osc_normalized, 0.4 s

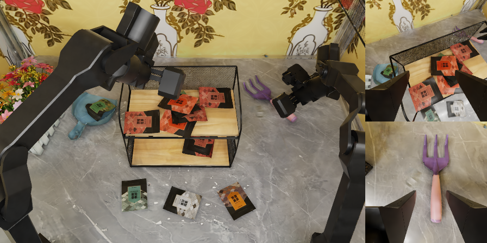R 498 -324 69, 38 33 -87, 61 -79 -3, 50. L 376 72 295, 56 -22 -80, -36 -93 0, 76. Camera -108 -2 812, 58 0 -82, 0 -100 1

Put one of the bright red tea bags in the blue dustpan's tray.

[0.000, 0.000, 0.000, 0.000, 0.000, 0.000, -0.16, -0.057, -0.260, -0.283, 0.015, 0.030, -0.063, -0.76]
